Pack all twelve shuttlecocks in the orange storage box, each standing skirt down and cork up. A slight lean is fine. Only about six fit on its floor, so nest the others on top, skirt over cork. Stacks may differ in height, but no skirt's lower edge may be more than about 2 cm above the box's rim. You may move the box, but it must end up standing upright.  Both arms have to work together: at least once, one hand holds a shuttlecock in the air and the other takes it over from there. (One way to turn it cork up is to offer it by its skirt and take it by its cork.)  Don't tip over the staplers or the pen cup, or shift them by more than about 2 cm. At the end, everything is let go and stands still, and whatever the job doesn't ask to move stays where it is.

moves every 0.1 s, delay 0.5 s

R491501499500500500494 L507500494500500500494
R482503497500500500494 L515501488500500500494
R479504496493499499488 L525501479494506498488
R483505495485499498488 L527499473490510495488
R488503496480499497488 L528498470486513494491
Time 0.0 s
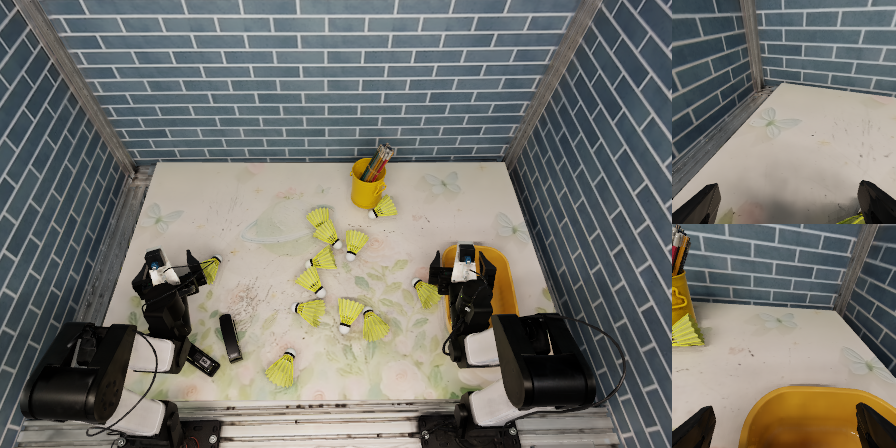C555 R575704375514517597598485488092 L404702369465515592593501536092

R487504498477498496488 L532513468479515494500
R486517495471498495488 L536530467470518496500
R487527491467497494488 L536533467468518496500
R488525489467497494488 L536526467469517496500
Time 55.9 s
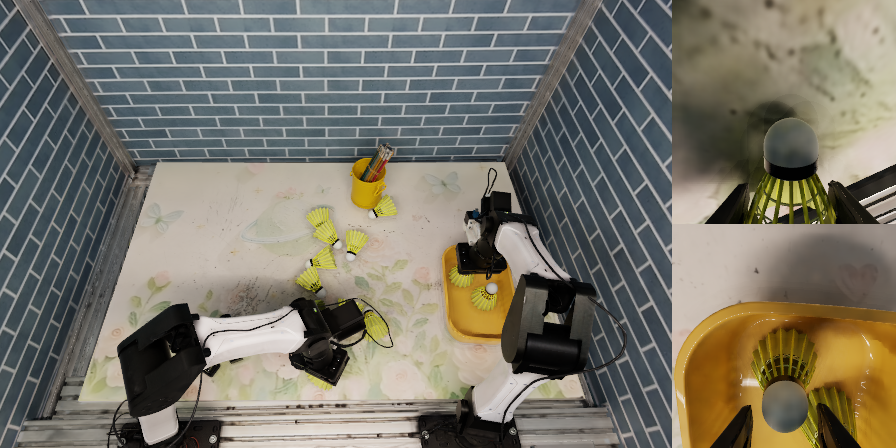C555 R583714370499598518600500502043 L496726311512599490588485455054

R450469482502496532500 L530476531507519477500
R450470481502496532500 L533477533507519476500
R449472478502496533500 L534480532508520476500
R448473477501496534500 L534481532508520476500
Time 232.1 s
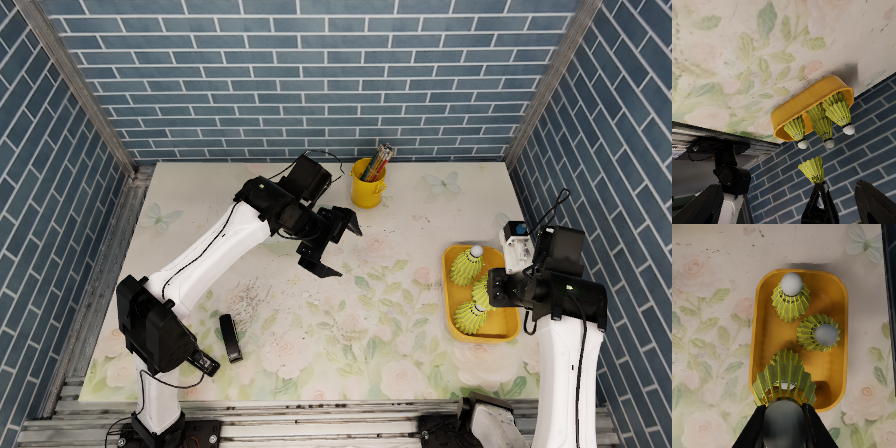C555 R580677341500587550600500501024 L509675357563578500546463581088

R502517510506500498500
R502506510506500498500
R502500508506499498500
R501498507505499499500
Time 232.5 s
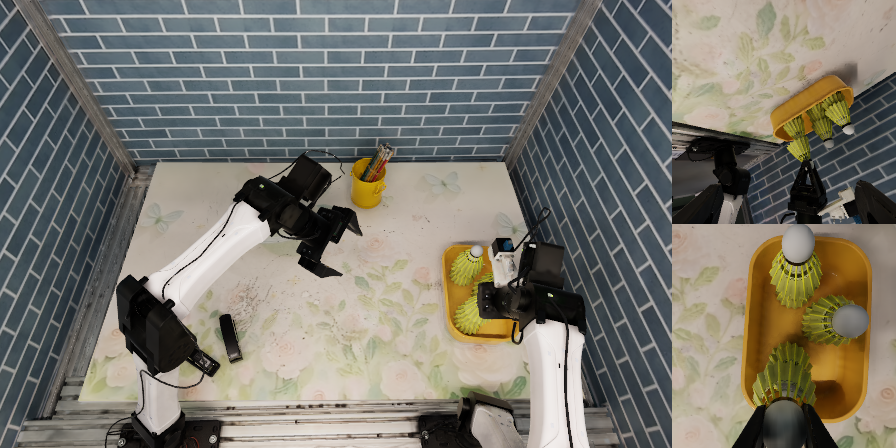C555 R580691340499589546600501501024 L509675357563578500546463580088

R500499505504499499500
R500500503
R500500503
R500500502502499500519
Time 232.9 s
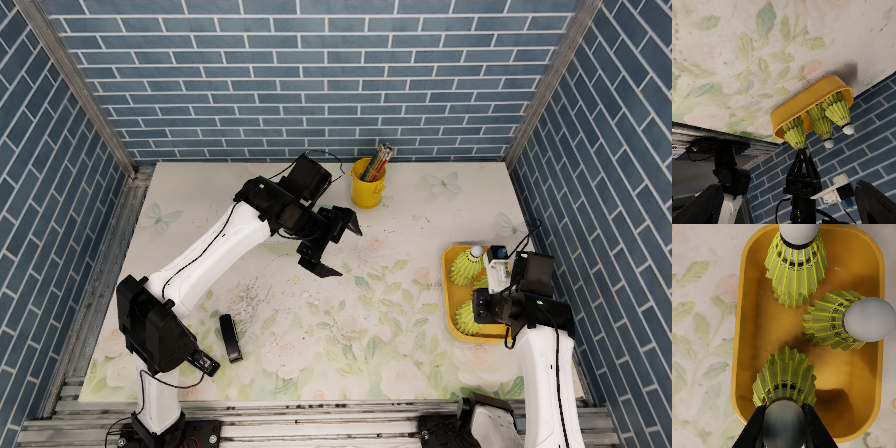C555 R580697341500588548600500501024 L509675357563578500546463580088

R500499502501500500519
R499500501501500500513
hold
hold
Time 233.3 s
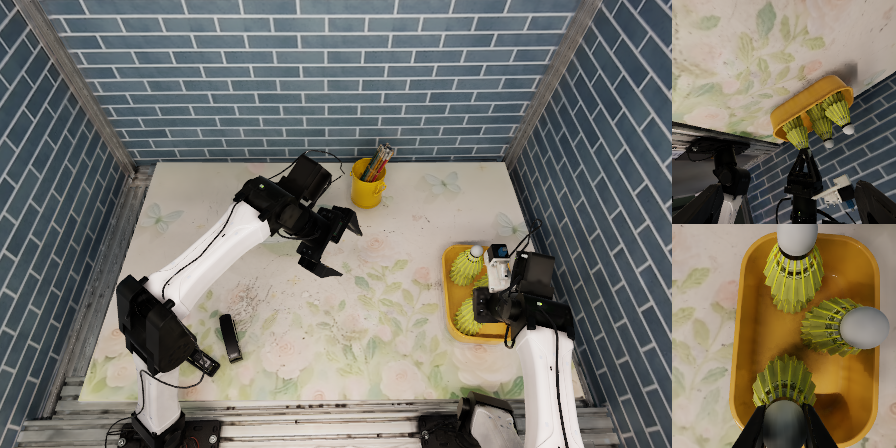C555 R580697342500587550600499501024 L509675357563578500546463580088

hold
R499488500
R499476499
R495461496
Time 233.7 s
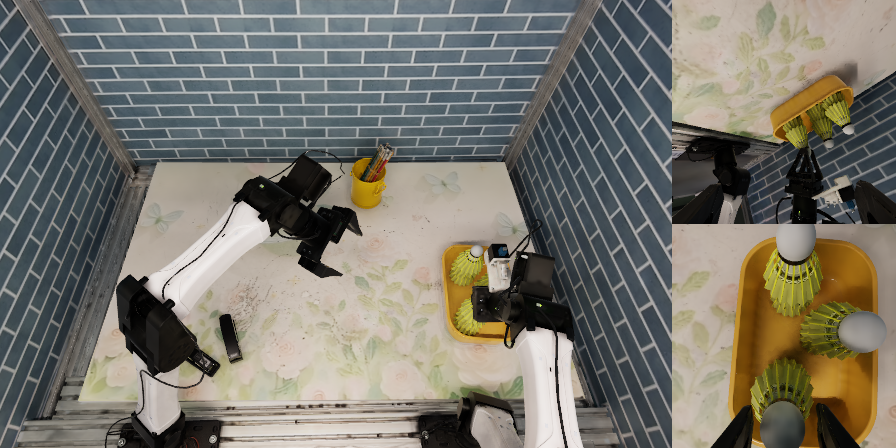C555 R580697342501586552600499501042 L509675357563578500546463580088

R490453492
R488465487497500501500
R491480484495502501500
R496494485494503501500
R499498488495503500500
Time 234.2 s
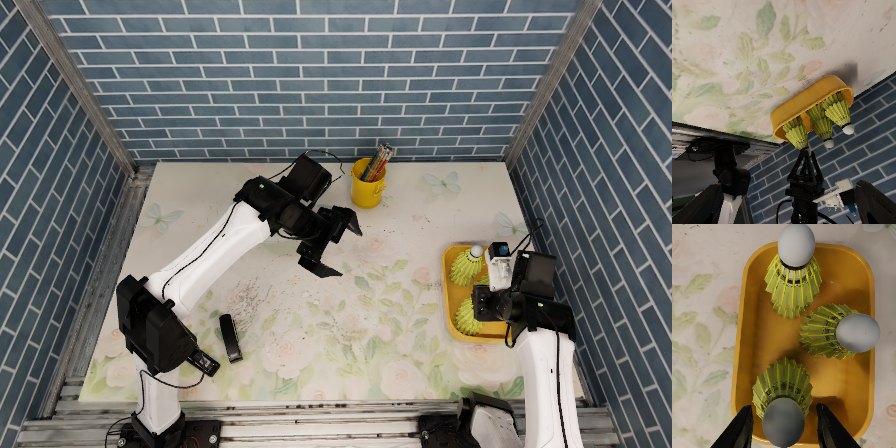C555 R580693343501585553600499501042 L509675357563578500546463580088

R502497492497503500500
R502495495
R502494497
R502493497
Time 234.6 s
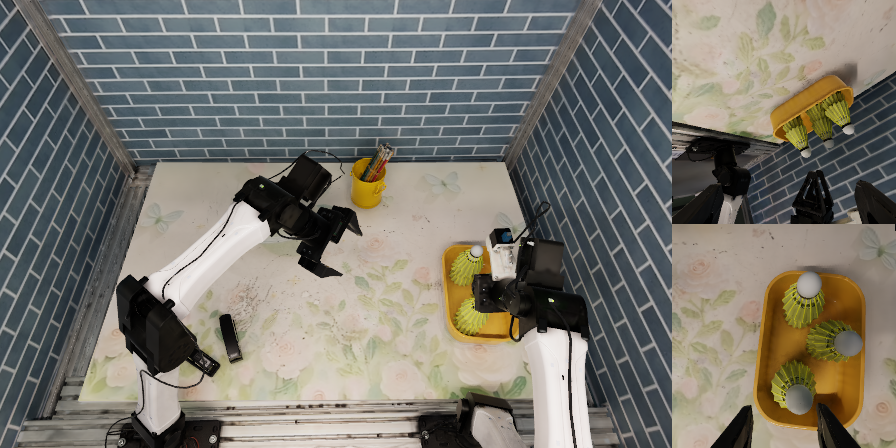C555 R576682342498584554600499504042 L509675357563578500546463580088

R502495498
R501498498
hold
hold
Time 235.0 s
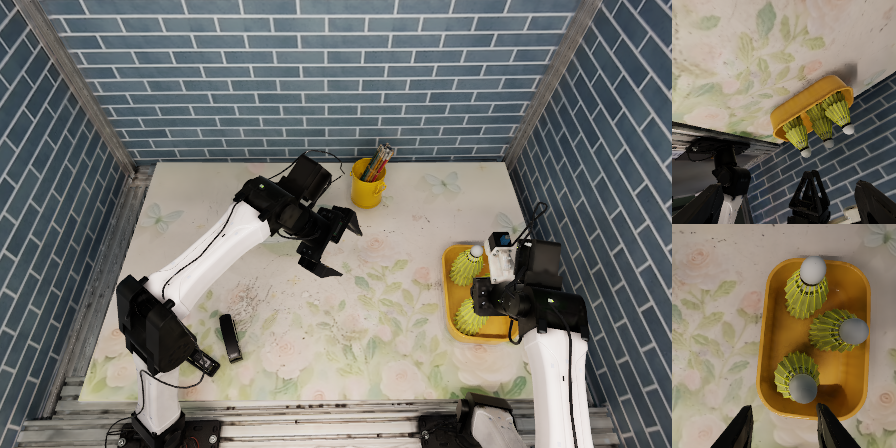C555 R576683340498586551600500503042 L509675357563578500546463580088

hold
hold
hold
hold
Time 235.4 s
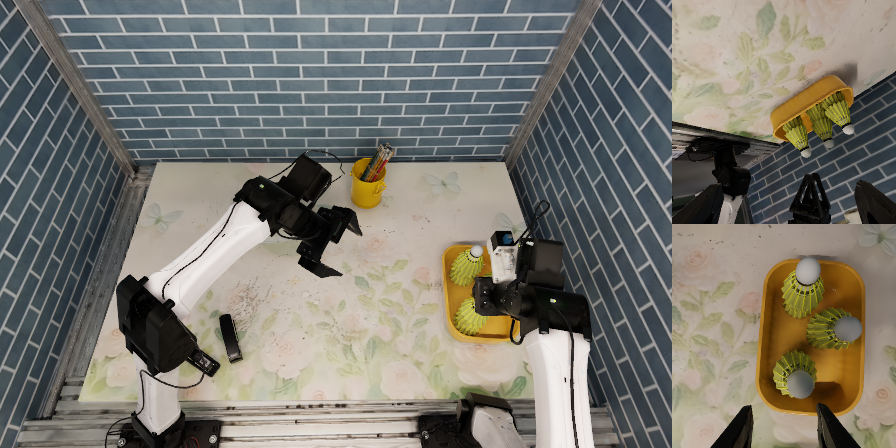C555 R576681339499586551600500501042 L509675357563578500546463580088

hold
hold
hold
hold
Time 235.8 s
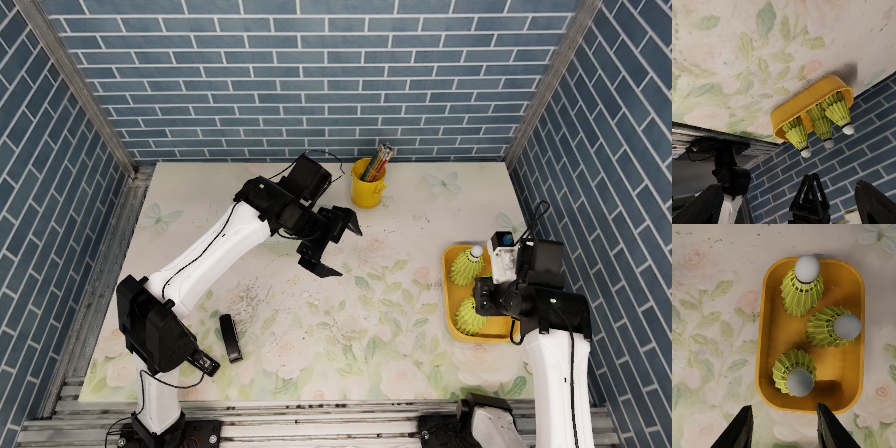C555 R576681339500586551600500501042 L509675357563578500546463580088

hold
hold
hold
hold
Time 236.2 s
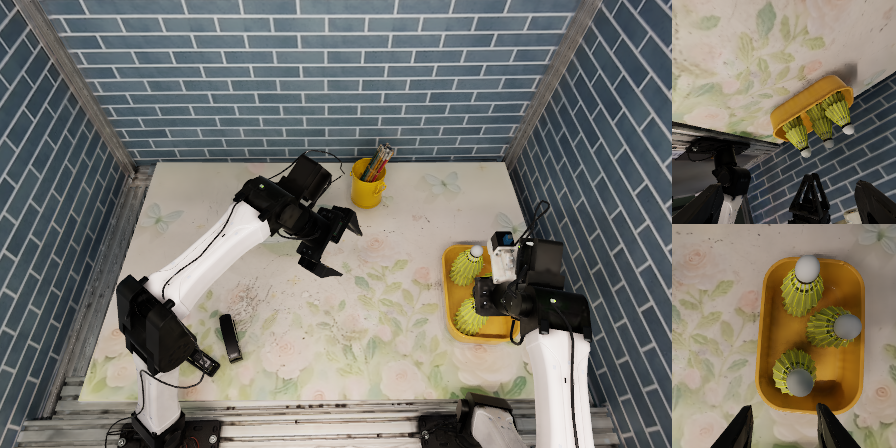C555 R576681339500586551600500501042 L509675357563578500546463580088

hold
hold
hold
hold
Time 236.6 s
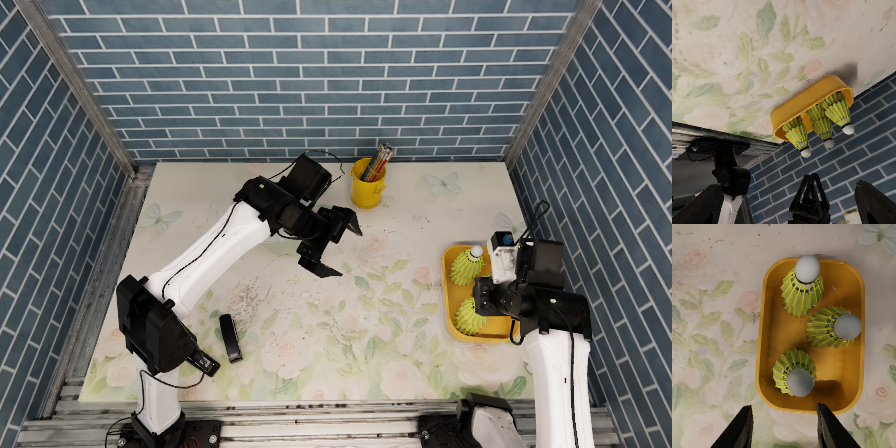C555 R576681339500586551600500501042 L509675357563578500546463580088

done
